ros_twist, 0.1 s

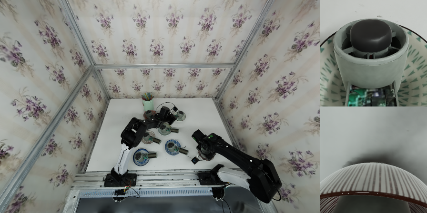R 147 -266 75, 10 -26 -96, 82 57 -7, 59. L 451 -81 78, 49 -69 -54, -82 -58 -1, 36. Camera -122 58 896, 65 -2 -76, -2 -100 1

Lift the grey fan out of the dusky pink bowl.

right_twist: {linear: {x: 0.000, y: 0.000, z: 0.000}, angular: {x: 0.00, y: 0.00, z: 0.00}}
right_gripper: {position: 0.019}
left_twist: {linear: {x: 0.000, y: 0.000, z: 0.000}, angular: {x: 0.00, y: 0.00, z: 0.00}}
left_gripper: {position: 0.050}
